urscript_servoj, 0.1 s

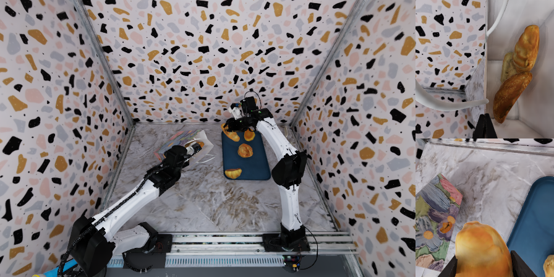R joints 19 129 133 -60 -23 11, 503 -63 218, 37 54 -75, 36 -83 -42, 48. L joints -35 66 51 -15 -32 43, 341 180 247, 91 2 -42, -36 -51 -78, 2. Camera -133 64 896, 64 -2 -77, -1 -100 2
servoj([0.3319, 2.2473, 2.3232, -1.0407, -0.4045, 0.1853]) # right
rq_move(130) # right
servoj([-0.6033, 1.1513, 0.8852, -0.2549, -0.5590, 0.7568]) # left
rq_move(251) # left

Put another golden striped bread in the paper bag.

servoj([0.3809, 2.1248, 2.2136, -1.0044, -0.4347, 0.4892]) # right
rq_move(147) # right
rq_move(255) # left
